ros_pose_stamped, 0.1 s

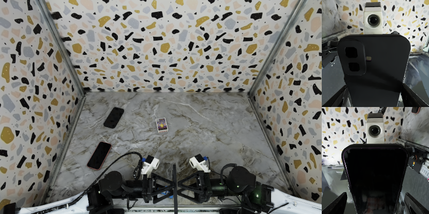R 45 -17 260, -1 100 -6, -2 -6 -100, 85. L 45 21 257, -1 -100 6, 0 6 100, 74. Camera -138 62 889, 65 -1 -76, 0 -100 1
right_pose: {position: {x: 0.0452, y: -0.0168, z: 0.2596}, orientation: {x: -0.727, y: 0.002, z: 0.011, w: 0.687}}
right_gripper: {position: 0.0847}
left_pose: {position: {x: 0.0448, y: 0.0205, z: 0.2573}, orientation: {x: 0.687, y: -0.002, z: -0.004, w: 0.727}}
left_gripper: {position: 0.0739}

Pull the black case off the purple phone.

right_pose: {position: {x: 0.0453, y: -0.0165, z: 0.2598}, orientation: {x: -0.727, y: 0.002, z: 0.011, w: 0.687}}
right_gripper: {position: 0.0854}
left_pose: {position: {x: 0.0448, y: 0.0205, z: 0.2575}, orientation: {x: 0.687, y: -0.002, z: -0.004, w: 0.727}}
left_gripper: {position: 0.0496}
